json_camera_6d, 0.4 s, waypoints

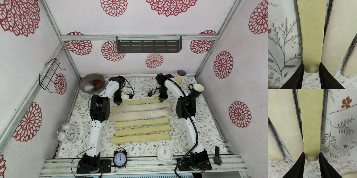R 227 83 1045, 2 63 77, -7 -77 63, 35. L -126 110 1032, -2 65 76, 7 76 -65, 35. Camera 892, 0 -63 -77
{"right": {"position": [0.227, 0.083, 1.045], "rotation": [-0.997, 0.070, -0.028, -0.072, -0.770, 0.634], "gripper": 0.035}, "left": {"position": [-0.126, 0.110, 1.032], "rotation": [0.997, -0.038, 0.061, 0.069, 0.758, -0.649], "gripper": 0.035}}

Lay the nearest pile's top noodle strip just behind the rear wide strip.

{"right": {"position": [0.227, 0.083, 1.065], "rotation": [-0.997, 0.055, -0.051, -0.075, -0.779, 0.622], "gripper": 0.025}, "left": {"position": [-0.129, 0.106, 1.047], "rotation": [0.998, -0.049, 0.047, 0.068, 0.773, -0.630], "gripper": 0.024}}
